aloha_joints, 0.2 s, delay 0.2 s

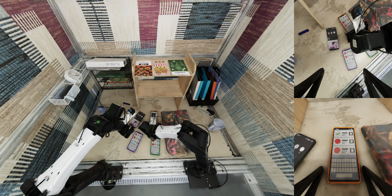R joints 58 116 65 -15 45 58, 323 -22 18, 73 -15 -66, -19 -98 1, 90. L joints -30 67 69 -65 7 14, 228 154 211, 31 -33 -89, -71 -71 1, 90. Camera -24 37 799, 63 -2 -78, -5 -100 -1
[-0.517, 1.170, 1.206, -1.133, 0.116, 0.237, 1.00, 1.008, 2.030, 1.138, -0.265, 0.785, 1.014, 1.00]

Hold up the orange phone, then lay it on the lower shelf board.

[-0.517, 1.170, 1.206, -1.133, 0.116, 0.237, 1.00, 1.007, 2.044, 1.113, -0.233, 0.785, 1.015, 1.00]
